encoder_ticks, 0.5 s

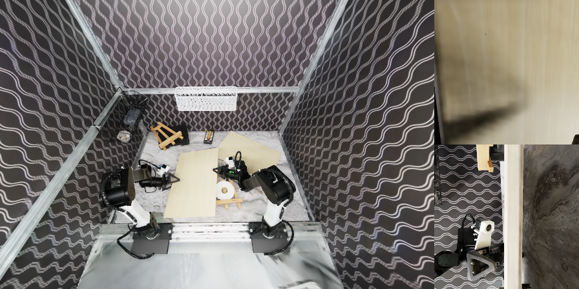R joints 27 104 32 51 -37 73, 320 -25 102, 39 88 -27, -4 -27 -96, 8. L joints 16 99 41 -35 59 11, 263 229 53, 20 -83 -52, 0 -53 85, 93. Camera -128 -37 911, 63 0 -78, -1 -100 0
2359,3230,2414,2632,1624,2877,8,2225,3179,2513,1649,2718,2179,93

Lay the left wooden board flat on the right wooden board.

2328,3236,2421,2723,1553,2910,0,2162,3098,2473,1800,2726,1984,87
